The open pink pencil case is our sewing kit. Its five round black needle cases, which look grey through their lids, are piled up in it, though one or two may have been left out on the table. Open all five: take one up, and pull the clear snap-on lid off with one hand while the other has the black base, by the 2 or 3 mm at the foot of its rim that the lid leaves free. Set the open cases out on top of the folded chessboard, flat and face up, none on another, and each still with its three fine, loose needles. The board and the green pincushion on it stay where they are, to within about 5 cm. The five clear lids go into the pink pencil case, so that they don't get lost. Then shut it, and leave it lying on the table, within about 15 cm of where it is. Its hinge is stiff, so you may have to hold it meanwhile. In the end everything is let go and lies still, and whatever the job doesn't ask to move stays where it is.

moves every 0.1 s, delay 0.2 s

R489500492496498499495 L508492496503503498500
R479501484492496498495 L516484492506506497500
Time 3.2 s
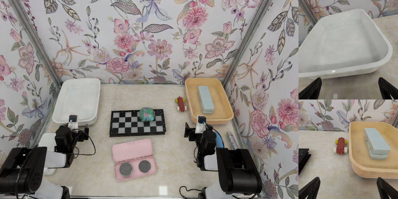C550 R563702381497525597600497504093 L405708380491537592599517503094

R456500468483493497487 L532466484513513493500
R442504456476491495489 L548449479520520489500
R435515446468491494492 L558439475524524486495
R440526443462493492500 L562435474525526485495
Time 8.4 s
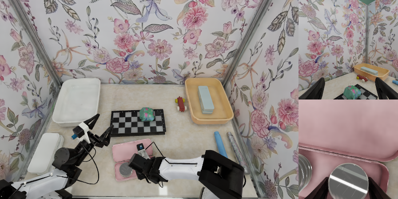C550 R495724331481587546592499539062 L456655353557463573578500438083

R500500499499500500487
R499500499499499500487
R500489499
R500478499
R500462500
R497448502
R499439506501497502490 L503500498
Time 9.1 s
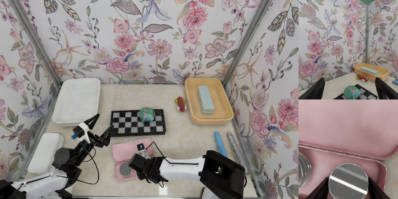C550 R496722330482587545592498540062 L456655353557463573578500438083

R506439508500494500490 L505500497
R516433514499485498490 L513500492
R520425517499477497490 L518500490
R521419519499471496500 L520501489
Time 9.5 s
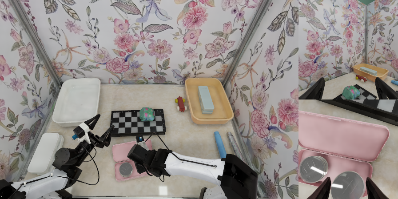C550 R496699336476585546590502544049 L459654351559462571577499436083

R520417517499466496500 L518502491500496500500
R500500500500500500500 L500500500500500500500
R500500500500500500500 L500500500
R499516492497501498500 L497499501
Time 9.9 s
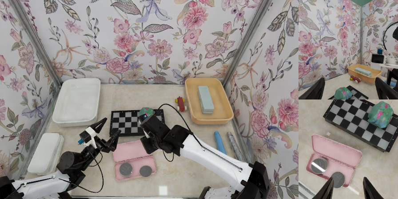C550 R500676346467582547583502555049 L466654347562462569575500433083

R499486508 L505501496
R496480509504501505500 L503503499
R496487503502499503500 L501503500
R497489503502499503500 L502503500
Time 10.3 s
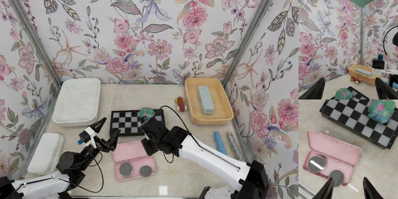C550 R500684343472586543584501554049 L464653347560461570576500435083

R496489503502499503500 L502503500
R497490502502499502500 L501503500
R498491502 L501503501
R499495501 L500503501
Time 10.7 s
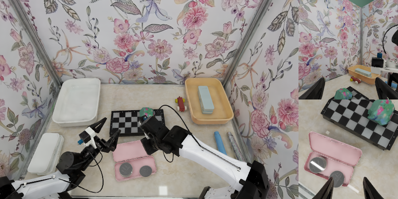C550 R499682343470585544584501554049 L464653347560461569575500434083

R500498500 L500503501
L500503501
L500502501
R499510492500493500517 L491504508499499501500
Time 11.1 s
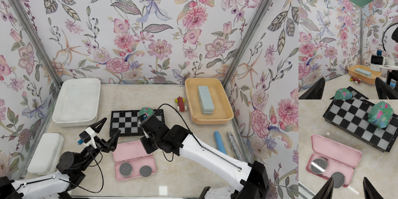C550 R499681343470584544584501555049 L464653347560461569575500434083

R498521484500486499517 L481505515499497501500
R495545470499473498520 L476505518499496501500
R491563460498463496512 L478505515
R487567457498459497506 L489503506
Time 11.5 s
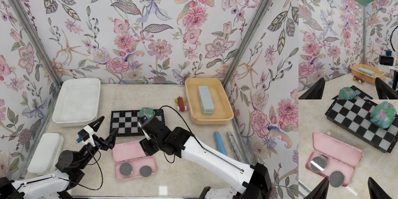C550 R500689338465585539575500566073 L458655353556463574580500440083

R482561457500458499500 L497501500500503500500
R481542467502469502500 L502498495501504499500
R482530475502480504500 L501497495502503499500
R485516487502489504500 L501497495501503499500
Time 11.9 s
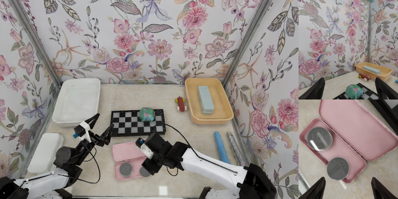C550 R500707327460589523550500587076 L456656355556464575580499440083

R490510493501494503500 L500497495
R495508495500497501500 L500497496
R498509494 L500499497
R500510493498498499500
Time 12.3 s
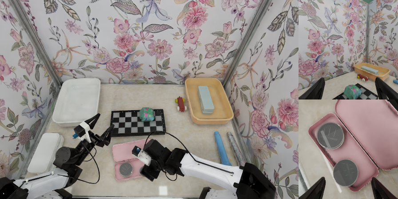C550 R496708325454586523543499590076 L456655354558463573578499438083

R500511493498498498500
R501510493498498498500 L499502500
R500507496 L499502500
R501504498
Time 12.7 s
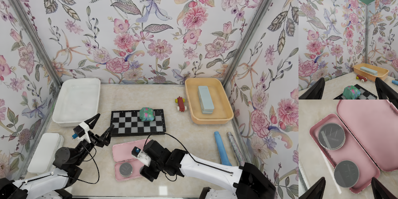C550 R496710324454586522542499591076 L456655353558463573578499437083

R500502499
hold
hold
R501502501498506499500
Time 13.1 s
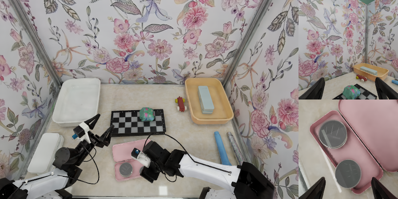C550 R496711323455587521542500591076 L456655353558463573578499437083

R501502502496512497500
R501502504494520496500
R501500507494526494500
R500496510494530494500
R501495511494533494500
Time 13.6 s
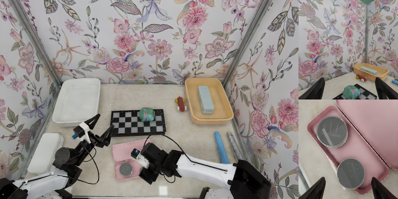C550 R496713322460590520551504586076 L456655353558463573578499437083

R504497510493534493500
R506498509493535492500
R507498509493535492500
R508498508493535491500
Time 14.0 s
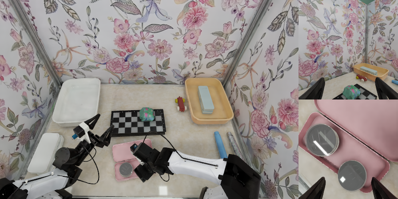C550 R494713324473594522576506565076 L456655353558463573578499437083

R509499507493534491500
R510499506493534491500
R510500504494531491500
R510500503495529491500
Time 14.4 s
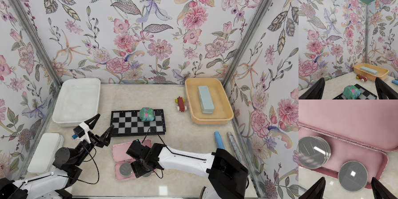C550 R494714326486597519592506539076 L456655353558463573578499437083

R510504502497521493500
R510508501499514494500
R510512499501508495500
R510515497501505495500
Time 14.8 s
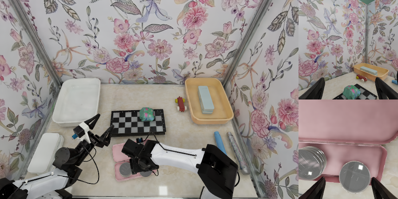C550 R494716326492598517597504523076 L456655353558463573578499437083

R510517496502504495500
R508515499502504496500
R506509502503503497500
R505504504503503498500
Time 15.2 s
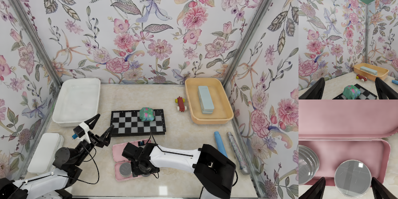C550 R495721323494599515598502521076 L456655353558463573578499437083

R505501504503503497500
R506500504503503497500
R507500504503502496500
R507500504503502496500
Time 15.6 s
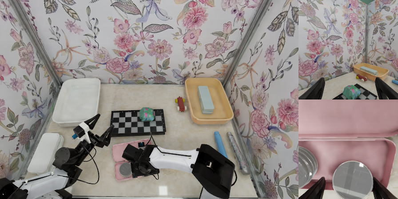C550 R495722324493598516598503520076 L456655353558463573578499437083

R507500503502502497500
R505500502501502497500
R504500501
R503500500
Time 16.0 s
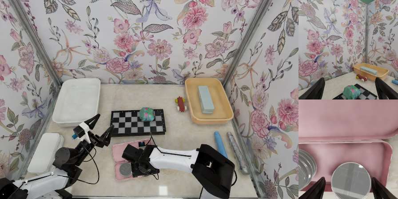C550 R496722325495598519598501518076 L456655353558463573578499437083

hold
hold
R499498500
R498498501
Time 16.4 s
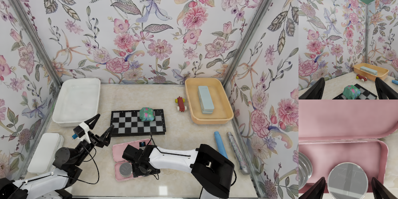C550 R497722325497598518598499518076 L456655353558463573578499437083

R498498501
R497498501
R497499501
hold
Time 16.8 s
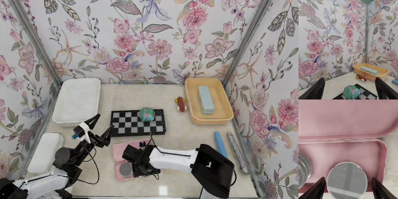C550 R497722325497598518598499518076 L456655353558463573578499437083

hold
hold
R499500500500499501472
R499500500500499501472
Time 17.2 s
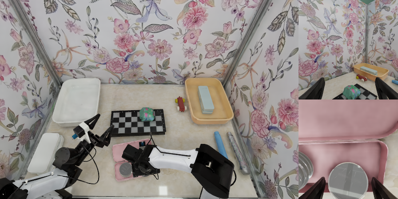C550 R496722325497598518598499518070 L456655353558463573578499437083

R500500500500500501485
R500500500500500501487
R500500500500500501487
R500500500500500501487
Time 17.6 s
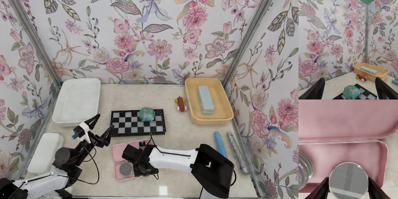C550 R496722325497598519598500518063 L456655353558463573578499437083

R500489499
R501478499
R501462500
R500448502
R503440505502495502490 L503500498
R509440507503490501490 L505500496
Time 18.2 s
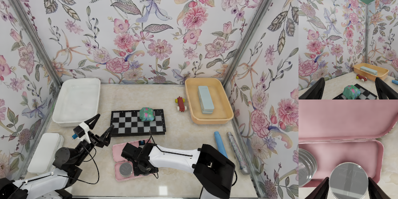C550 R495715325496598519598501518063 L456655353558463573578499437083

R518434517507479502490 L513499492
R523427526511469503490 L519499488
R524419532514462506490 L522499486
R521416533515457506490 L520500488501496501500
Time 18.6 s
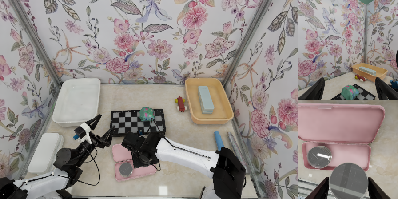C550 R498692333486596526594504535063 L461655350560463571576499435083

R516418531516453506490 L518500490501495501500
R511422528516451506490 L517499492501494501500
R497427519512460504490 L528496486501507499500
R484430512507471502490 L541492479502520498500
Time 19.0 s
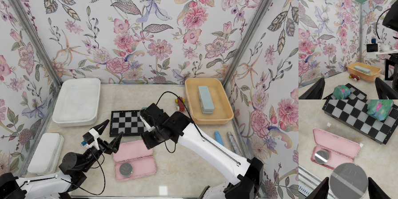C550 R504664347467588535575502566063 L470658345562465570575500434083

R465455494501481499490 L554488489503522497500
R460480479497488497490 L565485498503520496500
R468501469494493496490 L555484503503513496500
R479505475495498497490 L539483503503508495500
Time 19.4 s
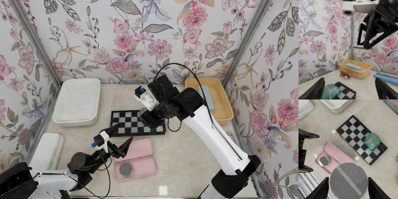C550 R494647350458584534561498579063 L483660344573468561564500423083

R492502489497502498490 L518483499504504495500
R498499497499503500490 L510486498503503496500
R499497500 L506489496502502497500
R498498500 L505490496502502497500
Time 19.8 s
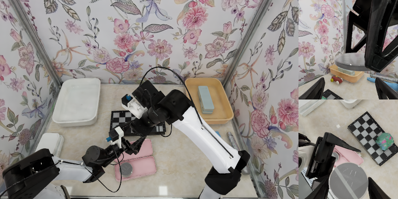C550 R489649343460587529558500581063 L492658346575466557560500420083

R498498500 L505490496502502497500
R498498500 L505490497502502497500
R498498500 L504493498501502498500
R498498500 L503496499
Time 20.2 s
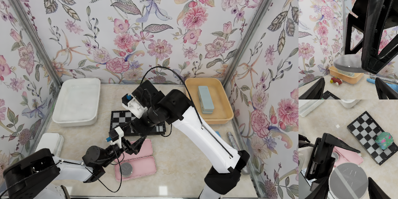C550 R490649343460587529559500581063 L492656345575464556560500420083

R498498500 L502499499
R498498500
hold
hold
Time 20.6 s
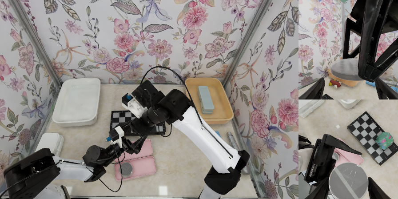C550 R489648343460587529559501580063 L493655345575462555559500419083

hold
hold
L500497499
L500493498
L499488497499500500500
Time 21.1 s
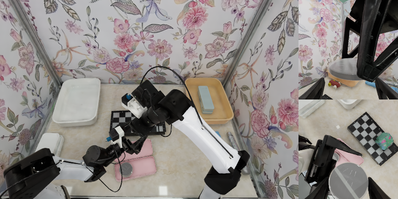C550 R489648343460587529559501581063 L493655345575463554558500419083

L498484496
L498487497
L498492499
L499497501
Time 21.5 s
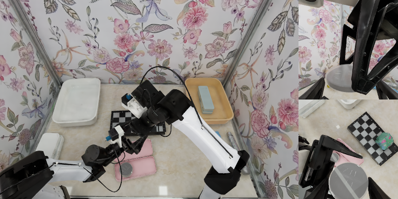C550 R489648343460587529559501581063 L493651343576462553557500418083

L498497501499498500500
L498497501
L497497501
L497496502
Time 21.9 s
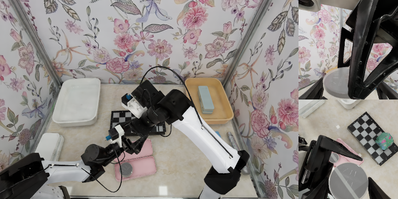C550 R489648343460587529559501581063 L494651343576463553557500418083

L497496502
L497496501
L497497501
L498498500
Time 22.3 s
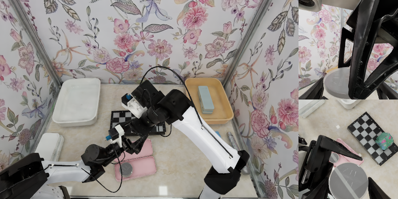C550 R489648343460587529559501581063 L493650343575463554558499419083

hold
hold
hold
L500501500500500500470
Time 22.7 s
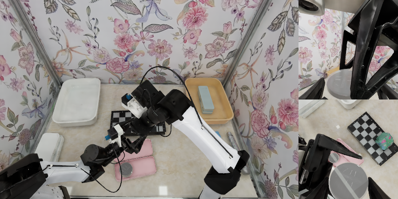C550 R489648343460587529559501581063 L493650343575462555559499419083

L500501500500500500470
L500501500500500500484
L501500499500500500494
L501500499500501500494
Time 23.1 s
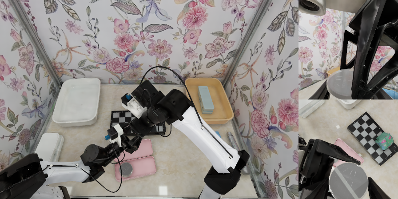C550 R489648343460587529559501581063 L493650343574462555559499419060

L501500499500501500494
L501501499500501500504
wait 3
R500499500 L500504500
R500497500 L500507500
R500495500 L500510500
R500494501 L500514499
R502494502 L498518499
R504494503 L496521498498500503500
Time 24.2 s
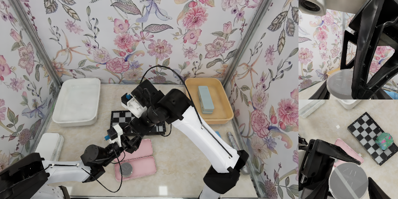C550 R489648343460587528559501581063 L493649343573459555559498419060

R511495509 L489522495498500504500
R517495514 L482523492498501505500
R533513523 L457514496499501503500
R544529526 L435502501
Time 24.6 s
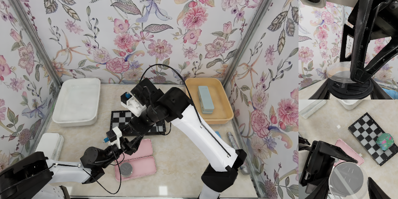C550 R491647347460587529560501580063 L490655342575464555558499419060

R537553509500503500490 L432498513501498499500
R520562494503505502490 L446503517500498501500
R496566477505511504490 L470513515497498503500
R483564476507519506490 L480515511495496503500
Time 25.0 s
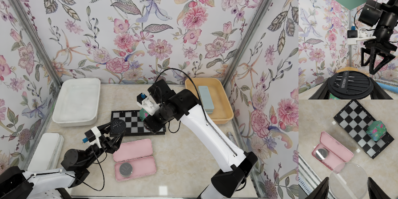C550 R504665349467591527565501576063 L468651347569458559565501424060

R477563478508526507490 L484512506496493502500
R479563480508531507490 L480509508497490502500
R483561484508534507490 L477510512497487502500
R485559486508536507490 L475512515496484502500
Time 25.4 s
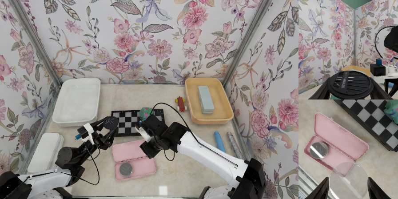C550 R499692336473591532574498567063 L463652349567459562568500427060

R489551494507530507490 L481513513496487502500
R494547499505524505490 L485512510496489502500
R499539505504516505490 L489511508497492502500
R500535507504511504490 L491510506497494502500
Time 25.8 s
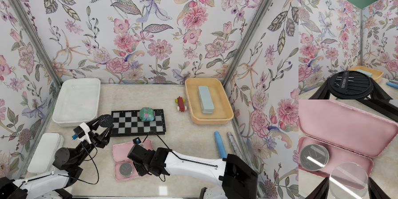C550 R494711329480589541588497548063 L459652352561460569575500434060

R502528505503506503490 L493510505498495502500
R502522504503504502490 L493510504498496502500
R503516503503503501490 L493510504498496502500
R504515503502502500490 L494510504498496502500
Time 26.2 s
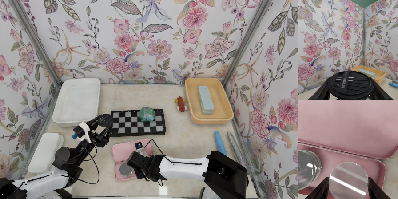C550 R493721330480587544591500541063 L458653352559460570576500435060

R507512501 L496508503498497501500
R508509500501502498490 L497505502
R509506500501502497490 L498503501
R510506500501502497490 L499502501
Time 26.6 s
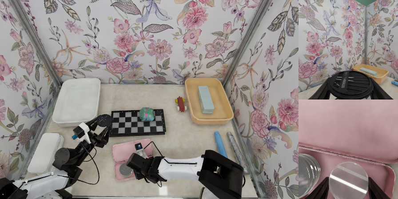C550 R492723330478586545591502540063 L457655353558462572578500437060

R511506499501501496490
R511506499501501496490
R510505499500501496490
R507503499
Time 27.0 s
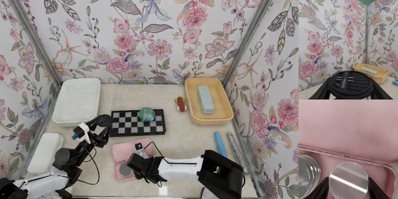C550 R493724331479586546592501540063 L456655353557462573578499438060

R505502499
R504502499
R503502499
R502501499
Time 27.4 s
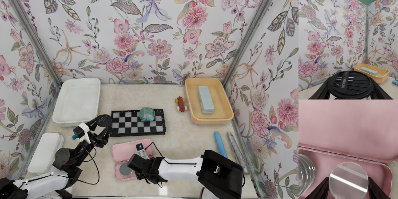C550 R494724331481586547592499539063 L456655353557462573578499438060

hold
hold
hold
R501501500500500500514
R501501500500500500514
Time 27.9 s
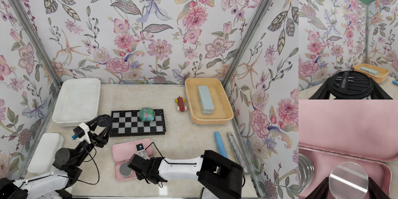C550 R494724331481587546592499539064 L456655353557462573578499438060

R500501499500500500511
hold
hold
hold
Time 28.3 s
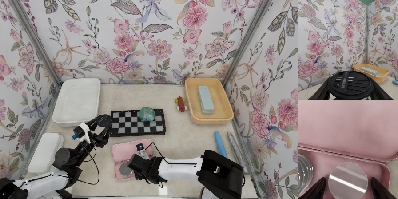C550 R495724330482587547592498538075 L456655353557462573578499438060

R500489499
R500477499
R500461500
R498445502
R497432509501495504500 L504500497
R502428513500490503500 L508500495
R512422520499482501500 L515500491
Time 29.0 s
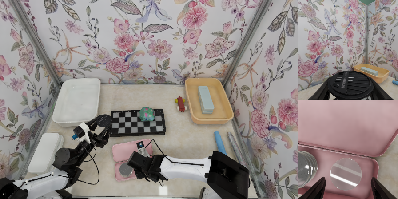C550 R495710331481586546592499540075 L456655353557462573578499438060

R518416525499475499500 L521499487
R520411526499468499500 L522499486
R519410524499464499500 L520499488501497501500
R514412519499462499505 L522498488501499501500
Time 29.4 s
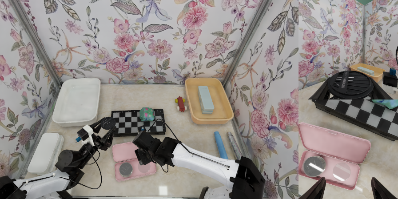C550 R499688341474586544586500551075 L463655349560463571576499435060

R509414515498462499505 L525496486501501500500
R490427505497470498500 L540492483502514499500
R476438495496478498500 L553488482503525497500
R467465478495486498500 L556484494504521496500
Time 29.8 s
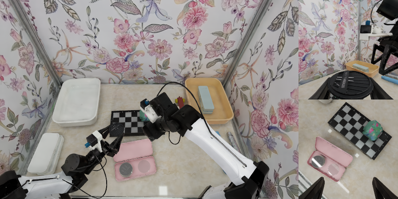C550 R501655354462585538568497574080 L475659344567468567571500430060

R467485467495491498500 L558481500504516494500
R479500469494495498500 L542474500505509493500
R488500482497500500500 L526471500505505493500
R495496496500502502500 L511469497504503494500
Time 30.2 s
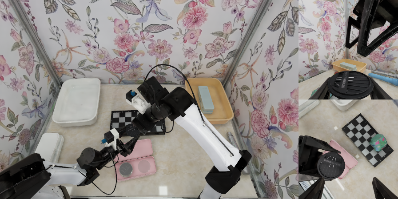C550 R490651345461587528557499582080 L491660345576469558561500420060

R498494501501503503500 L506472497503502495500
R498494501501501503500 L504479496502502497500
R498494500501501503500 L503483495502502497500
R498494500501500503500 L503486495501502497500
